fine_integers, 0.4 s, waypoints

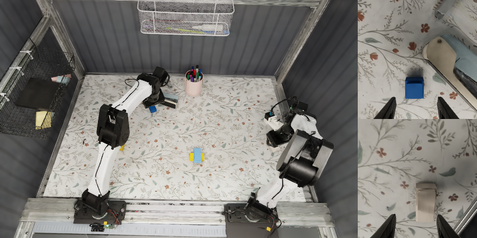R 298 -440 59, 13 3 -99, 37 -93 2, 53. L 503 132 65, 31 13 -94, 43 -90 2, 52. Camera -155 -9 940, 54 1 -84, 2 -100 1
29782,-44018,5880,-30719,-5909,-2128,5302,50264,13223,6494,-29592,-6791,-5269,5170

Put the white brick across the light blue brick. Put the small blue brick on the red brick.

30692,-45556,6483,-30220,-6663,-2602,5282,50258,13444,6254,-29443,-6912,-5070,5298
